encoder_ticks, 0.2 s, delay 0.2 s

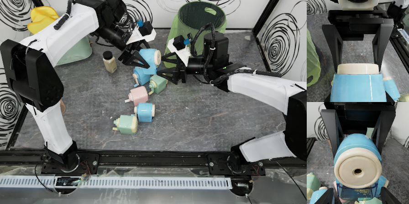R joints 24 82 46 13 -51 -16, 295 -30 211, 22 94 -25, 97 -23 -2, 68. L joints -24 109 103 -71 54 72, 307 20 231, -21 -79 -58, -97 25 2, 57. Camera -129 -1 703, 49 0 -87, 1 -100 0
2317,2976,2568,2195,1470,1863,68,1779,3286,3220,1238,2661,2872,57

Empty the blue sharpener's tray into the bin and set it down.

2317,2976,2568,2194,1470,1863,58,1779,3286,3220,1238,2661,2872,40
